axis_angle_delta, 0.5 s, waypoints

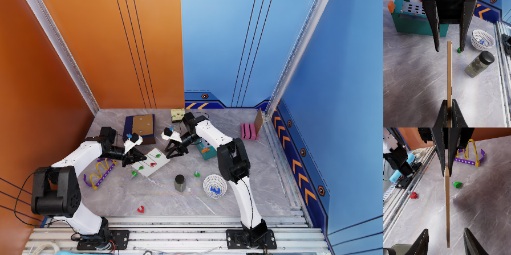R 340 53 140, -37 80 -47, 93 27 -25, 43. L 310 165 147, 12 -85 -51, -93 -28 25, 5. Camera -134 -58 879, 65 0 -76, 0 -100 0

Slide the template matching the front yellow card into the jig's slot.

right position: 0.6 -1.2 0.0; rotation: 0.00 0.95 0.32 0.8; gripper: 4.4
left rotation: -0.38 0.92 0.00 0.1; gripper: 0.0
